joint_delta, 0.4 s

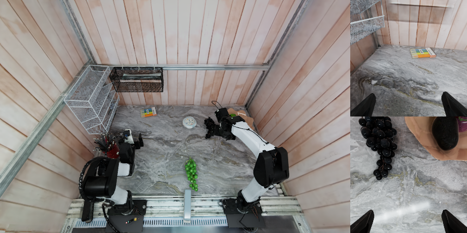R joints 15 97 79 -55 13 28, 368 -246 139, 33 -14 -93, -27 -96 5, 94. L joints 0 88 16 62 -6 -3, 380 321 119, 98 9 -20, 10 -99 4, 94. Camera -118 47 909, 64 0 -77, -1 -100 -1

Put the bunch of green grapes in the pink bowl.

R614448421495536594501
